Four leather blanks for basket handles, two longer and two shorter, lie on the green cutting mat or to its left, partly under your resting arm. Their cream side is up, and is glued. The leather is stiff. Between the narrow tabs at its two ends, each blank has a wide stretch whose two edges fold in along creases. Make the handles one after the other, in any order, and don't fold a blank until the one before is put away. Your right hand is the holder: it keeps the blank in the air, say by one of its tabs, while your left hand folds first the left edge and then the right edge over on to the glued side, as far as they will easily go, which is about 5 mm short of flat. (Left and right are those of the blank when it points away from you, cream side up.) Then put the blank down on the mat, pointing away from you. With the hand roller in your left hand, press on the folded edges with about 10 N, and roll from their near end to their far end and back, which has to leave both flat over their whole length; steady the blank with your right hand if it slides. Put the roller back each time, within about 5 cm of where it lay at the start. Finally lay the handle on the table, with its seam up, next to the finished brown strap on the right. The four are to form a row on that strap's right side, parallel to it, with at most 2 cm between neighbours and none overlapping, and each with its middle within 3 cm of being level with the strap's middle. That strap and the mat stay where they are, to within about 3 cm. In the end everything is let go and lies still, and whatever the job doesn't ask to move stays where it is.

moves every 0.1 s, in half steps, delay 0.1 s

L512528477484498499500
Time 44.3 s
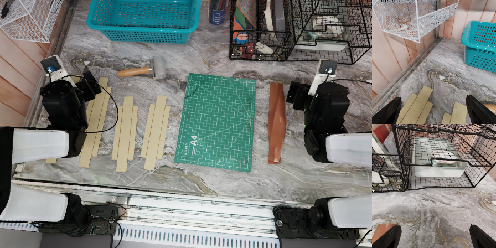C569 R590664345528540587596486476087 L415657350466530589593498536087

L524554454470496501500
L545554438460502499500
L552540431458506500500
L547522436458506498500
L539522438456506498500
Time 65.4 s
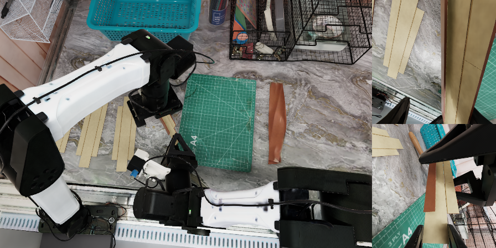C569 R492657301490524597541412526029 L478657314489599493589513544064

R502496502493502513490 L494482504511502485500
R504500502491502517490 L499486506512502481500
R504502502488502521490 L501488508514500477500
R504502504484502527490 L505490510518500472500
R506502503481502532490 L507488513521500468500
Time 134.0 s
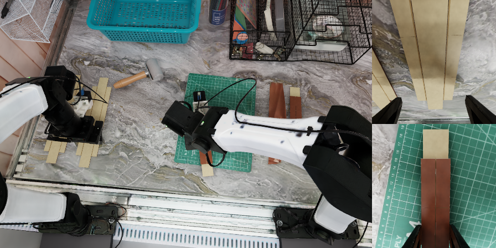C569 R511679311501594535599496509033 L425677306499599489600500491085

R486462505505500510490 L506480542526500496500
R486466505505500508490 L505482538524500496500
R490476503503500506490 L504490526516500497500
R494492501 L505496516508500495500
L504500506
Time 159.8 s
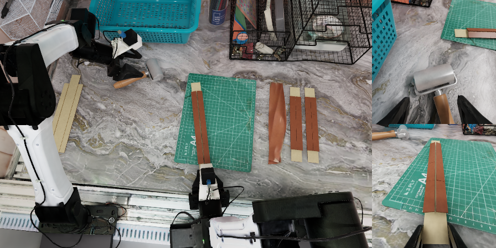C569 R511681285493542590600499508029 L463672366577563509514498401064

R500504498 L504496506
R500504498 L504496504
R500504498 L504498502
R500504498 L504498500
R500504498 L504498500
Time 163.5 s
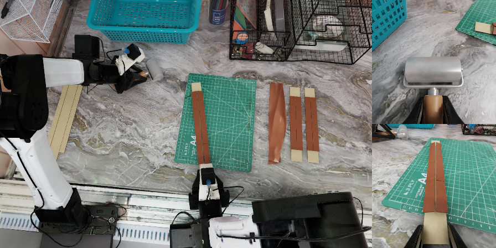C569 R512681285493542590600499508029 L464681363572561532541499409022

L492488479474494506490
L487456493469484513490
L487430511465474517490
L508418479456462524490
L531414443450456528490
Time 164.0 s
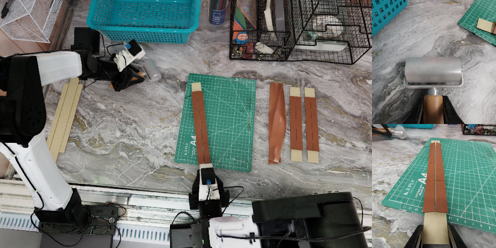C569 R512681285493542590600499508029 L461678360560576525551488415022

L552416407446452529490
L561424394442448529490
L555438393440444531490
L549446397439440535490
L550442401441438537490
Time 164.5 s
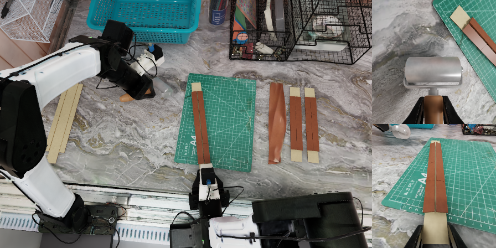C569 R512681285493542590600499508029 L474670336533594502574476437022

L556438403441436537490
L560444401439436535490
L559458395433434538490
L559468387429434540490
L560468382427436542490
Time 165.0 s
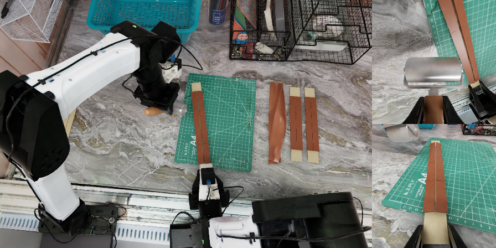C569 R512681285493542590600499508029 L487662318511597477594482470022

L571468390431438536490
L579470395435440534490
L593488414448450525490
L604506429457460518490
L587522438467470511490
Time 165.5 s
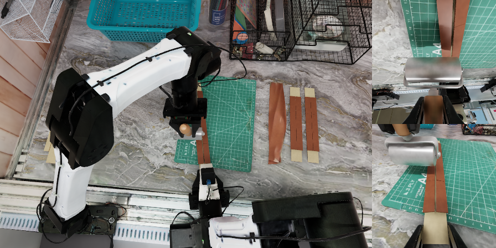C569 R512681285493542590600499508029 L504663302502588452600496498022

L564532444473478508490
L532528455478482506490
L517528466482486504490
L510532473484488503490
L506532481488492503490
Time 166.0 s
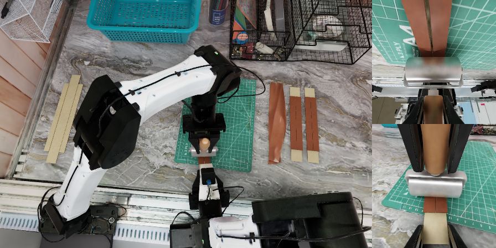C569 R512681285493542590600500508029 L510666293502582442600501506022

L507532491494494501490
L506532501
L507532507
L507534509
L507534509
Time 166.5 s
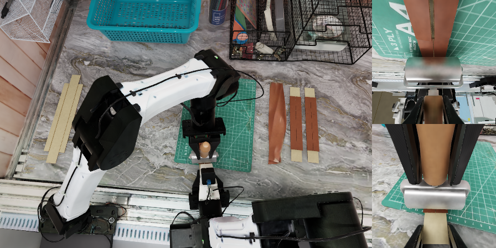C569 R512681285493542590600500508029 L511666291504580440600501507022

L507532509
L507534509
L505534512
L492536525510500503490
L479538540516500505490
L477538564525500506490
L477538586531502507490
L475538610535500509490
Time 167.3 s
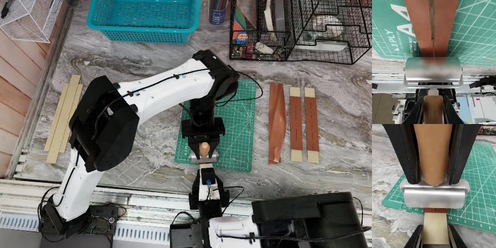C569 R512681285493542590600500508029 L510666293504582442600500507022

L477538626537500509490
L479538626533500509490
L482538620531502509490
L481538610529502508490
L483538604527502508490
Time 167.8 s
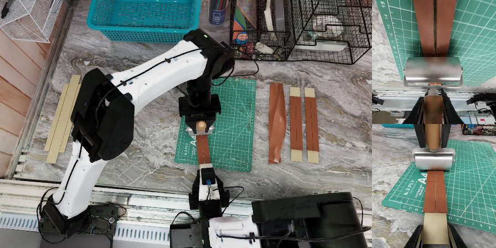C569 R512681285493542590600500508029 L508667312503592460600500508022

L483538610531502507490
L482538624535500507490
L482538618533498505490
L483538610529498506490
L486538598527498506490
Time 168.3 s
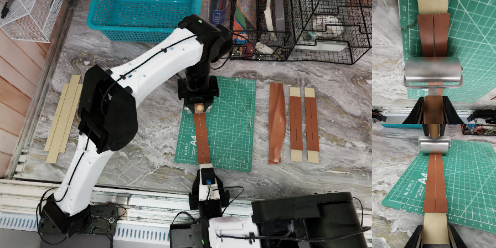C569 R512681285493542590600499508029 L507668328502597477600500507022

L486536592525498506490
L487534565514498503490
L492532545506498501490
L493522515496498498490
L495512490490498495490
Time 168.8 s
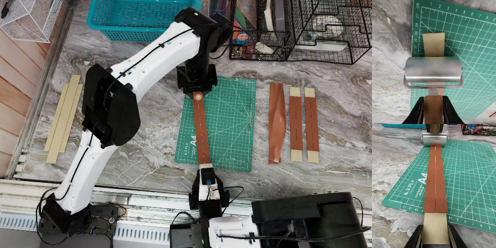C569 R512681285493542590600499508029 L506669338501599488600500507022

L499510462480496496490
L499510436472496496490
L501508416464496497490
L502508403460496497490
L505508395458496498490
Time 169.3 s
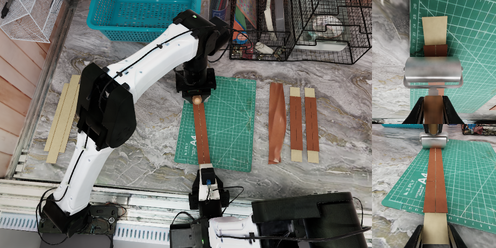C569 R512681285493542590600499508029 L506669330503598480600498506022

L507508391458496498490
L509508391458494498490
L511508395460494497490
L513508395460494499490
L513508395462494499490
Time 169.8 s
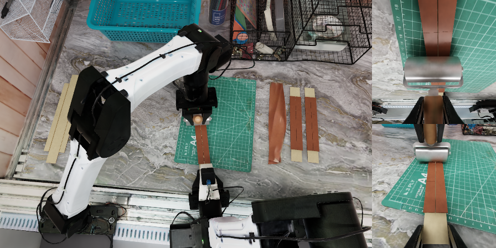C569 R512681285493542590600499508029 L507668312504593463600498506022

R500502500498498500524 L513510397462494499490
R500502500498498500524 L512510401462494499490
R509486493500500496521 L513512421468492499490
R519474486497502494500 L513512439472492498490
R510460479498500498500 L511514459482492500490
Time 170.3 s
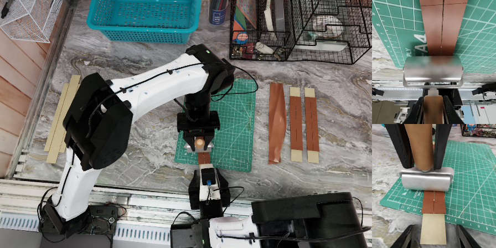C569 R512681284494542590600497508051 L507667294503584445600500506022

R502448480498500504500 L510514471488494499490
R499452490503502508500 L509514483494496499490
R496454502507502511500 L510514495
R497458510509504511500 L499496510500502500490
R495460512511502511500 L488476519502506500490
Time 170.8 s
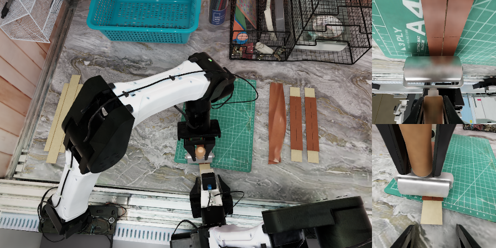C569 R513680280494548587599495510051 L508667290504581441600500506022

R495460512513502511500 L472462547515518487490
R493460513513502511500 L455448566528528476490
R501460516510500505500 L433446586537538461490
R509464517506498499500 L418446599548546452490
R522468518497496494500 L427458613556554445490
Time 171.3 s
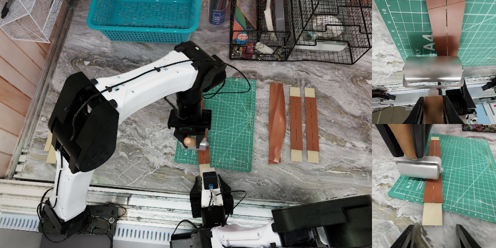C569 R513676280492548587600499509051 L498663302506590456599488488022

R532474521491494489500 L448472623561562441490
R532476527481494490500 L469482631565568438490
R527480532471492490500 L477486636569570436490
R515486539465492493500 L479480636573570436490
R504494542463492493500 L480472638575572433490
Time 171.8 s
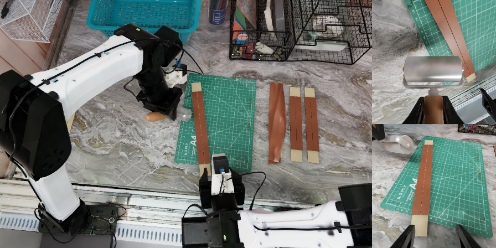C569 R520669286494558581600498509051 L485663322523596482581471449022

R494504543463490493500 L484464638576572429490
R483510542463488493500 L487458636578574427490
R469508541462488497500 L487458630578574425490
R457502542462490501500 L489456625578574425490
R453502542464490501500 L487466630574570429490
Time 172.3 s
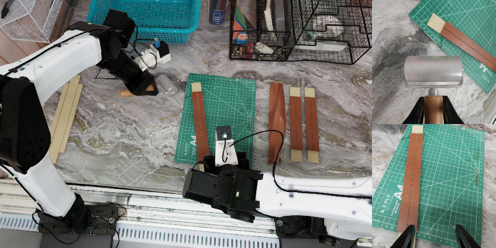C569 R521669297497576565600497507051 L473663344550586503547476415022

R459512540462490497500 L483478636573564434490
R465522537461490493500 L484492648569552442490
R467522537459490495500 L483502652568540448490
R462518543466492497500 L499520602551528458490
R460514550468494499500 L510536551533520465490
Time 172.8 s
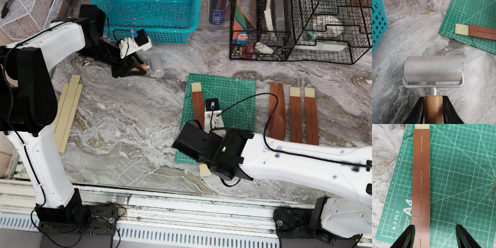C569 R516669306499588547600498507051 L464674367568573510520495402022

R458514552476494500500 L521526516520516470490
R462514549482494502500 L525518506514512471490
R469514539488494501500 L523504510512508471490
R473514534494494501500 L519504508508504475490
R480512524496494500500 L515502507504504478490
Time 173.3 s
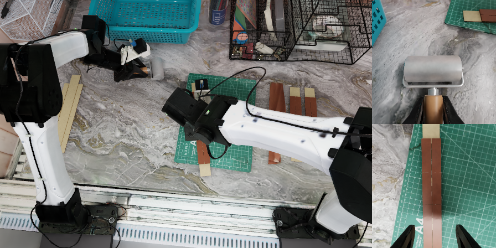C569 R510670315498593537600499507051 L465681366572568510515499401022

R485512515 L511502507502504482490
R489510511 L511500507503502484490
R489510511 L509500507503502484490
R489508511 L507500507503502486490
R489508513 L507500507501502486490
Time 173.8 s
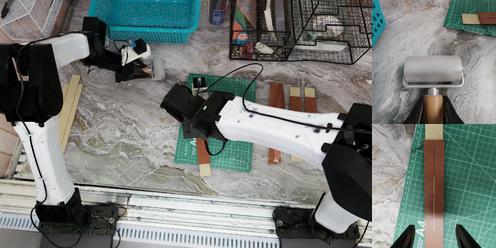C569 R509671316499593536600498508051 L466681366574566510514499401022

R489508511 L506498505501502488490
R489504509 L504498506501502492490
R489500507 L504498506501502492490
R493496507 L504498504501502494490
R494496504 L502498504
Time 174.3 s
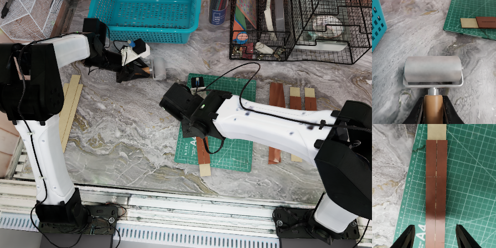C569 R508672317498593536600499509051 L467681367578562510513499401022

hold
hold
hold
hold
L498500502500498502526
L498498502500498502526
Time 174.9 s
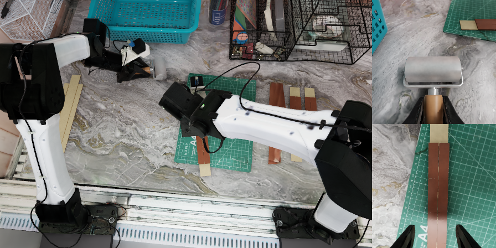C569 R508671317497593536600499509051 L467681367579561509513499401025

L498500500500498502522
hold
hold
hold
R497512506502502504500 L495484490492498503540
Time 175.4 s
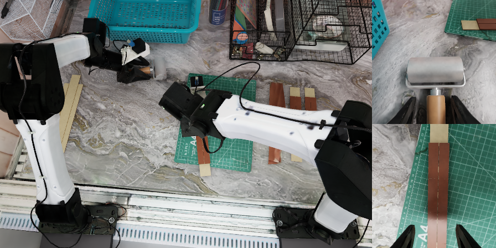C569 R508671317497593536600499509051 L467681368579561510513500401047

R493524513504502506500 L493468485488498505540
R499542512 L477442484487488511521
R508558503500502498500 L457418488491480517500
R514560495 L427414466486462525500
R511550493 L401428442479448532500
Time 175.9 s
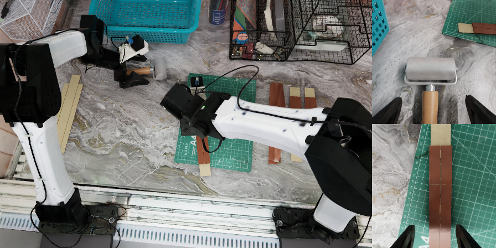C569 R507677319496593537600501508051 L464673365574566512519496402085

R509536493498500498500 L389464419465438537500
R509528493 L389490417459434540500
R510522495 L392504415457432540500
R511520493 L392506413457432540500
R511518491 L390502415459430542500
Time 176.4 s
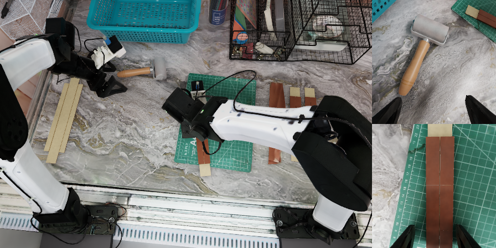C569 R508680319496593538600501508051 L444669349552583519556483419085

R511516489497500494500 L388498415462430543500
R511518489496498494500 L388498411462430543500
R511514491497500494500 L390500409462430543500
R509510493498500496460 L390500411461432541500
R507508493498500496460 L392500411463434541500
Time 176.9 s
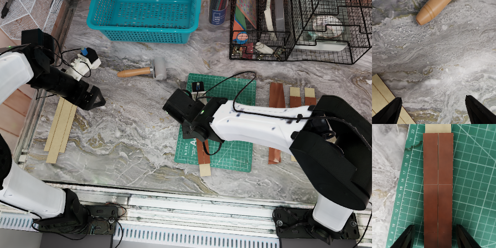C569 R508681319497593537600501507033 L426669335524596515587486453085

R509506491496500496467 L395504417469442539500
R515504489495500492468 L397508420473448536500
R517494487493500493468 L405516422478460528500
R521484484493500491468 L411522423484470521500
R513464491496500494490 L430522430487480515500
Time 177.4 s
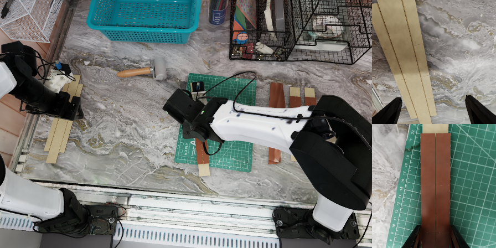C569 R508681319496593538600501508033 L408673322505600503599496484085

R504444496498500498490 L443518441491486511500
R502446498 L463506467497496510500
R498450500 L476498482501500508500
R492456505503500506490 L487492493503504508500
R489456507505500508490 L489492493501502508500
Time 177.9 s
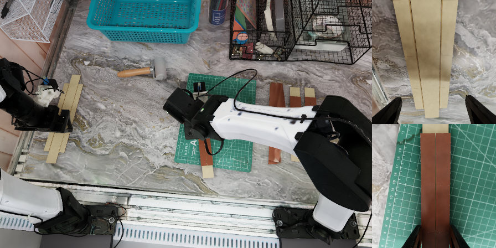C569 R511680317501594534600496508033 L402676315503600499600497491085

R487458507505500508490 L489492491501502506500
R487458507505500508490 L491492491501502506500
R487462509507500507490 L491494493
R489472509507500507490 L496496494
R495488506 L496500496
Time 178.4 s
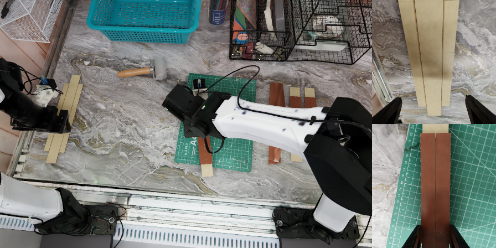C569 R509675318498593536600499508033 L401675315501600501599499490085

hold
R498504502
hold
hold
R500504502
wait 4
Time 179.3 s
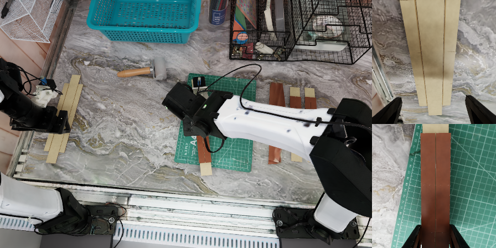C569 R509674319497593537600500508033 L401675314500600500599500490085

R502504500
R504504500
R504504500
R504504500
R502504498
R502504498
R504504500
R520494498498498496490 L498516498502498502500
R538482495496496496490 L494532499504496504500
R566468494 L496540494
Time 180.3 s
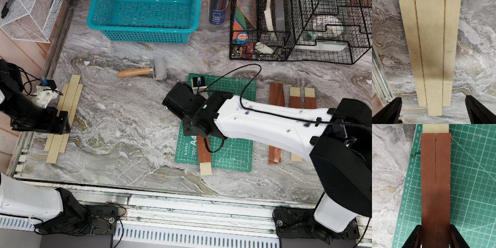C569 R510675319498593536600499509033 L401677313501600500599499490085

R586450497500498500490 L494540499502496502500
R604446497 L496532502
R616458494500498504490 L496528504500498500500
R626478489496498502490 L498520504
R625490487494498503490 L498512504
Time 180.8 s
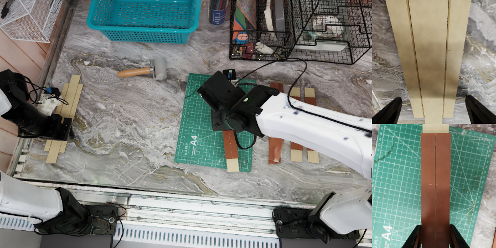C569 R534668320501593538600498503033 L401682312500600500600500491085

R620494490496496504490 L498508504
R616492492497494506490 L500508502
R612490494499492508490 L500508502
R608490499501492508490 L500506500
R606492499503490508490 L500506500
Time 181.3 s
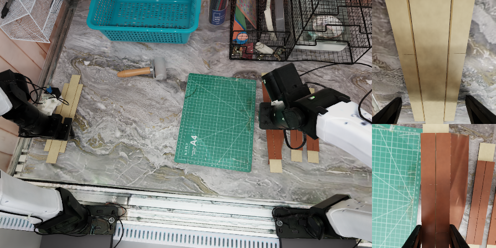C569 R563667319504594535600498495033 L401683312500600500600500491085

R604492501505490508490
R607488509509490507490
R608486517513490507490
R611492527516492503490 L500502500500498500460
R613502531518494500490 L500502500500498498460
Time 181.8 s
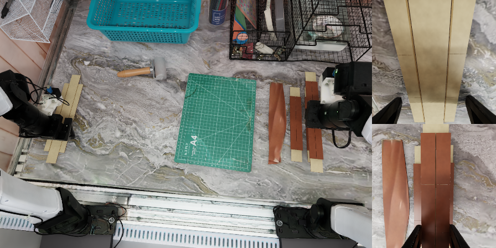C569 R592667319507593537599498486033 L401683312500600501600500491068

R580532523512494503490 L500498500500498500460
R552558516506492505490 L500494500498500500460
R511562509503488506490 L500494500498500500460
R491556509505488508490 L500494500498500500460
R485534511507490507490 L500494500
